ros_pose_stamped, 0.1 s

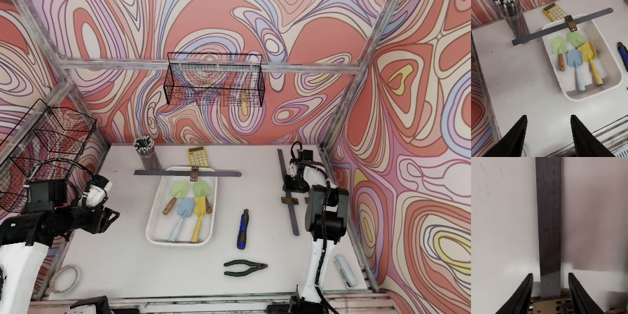R 476 -356 28, 26 13 -96, -2 -99 -14, 47. L 258 288 255, 56 -23 -80, -38 -92 0, 59. Camera -77 -74 910, 64 -4 -76, -3 -100 3
right_pose: {position: {x: 0.4761, y: -0.3565, z: 0.0280}, orientation: {x: -0.989, y: 0.017, z: -0.130, w: 0.070}}
right_gripper: {position: 0.0473}
left_pose: {position: {x: 0.2579, y: 0.2879, z: 0.2553}, orientation: {x: 0.930, y: -0.184, z: 0.312, w: 0.064}}
left_gripper: {position: 0.0593}

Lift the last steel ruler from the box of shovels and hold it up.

right_pose: {position: {x: 0.4731, y: -0.3557, z: 0.0584}, orientation: {x: -0.989, y: 0.013, z: -0.129, w: 0.070}}
right_gripper: {position: 0.0483}
left_pose: {position: {x: 0.2581, y: 0.2879, z: 0.2554}, orientation: {x: 0.930, y: -0.184, z: 0.312, w: 0.064}}
left_gripper: {position: 0.0604}
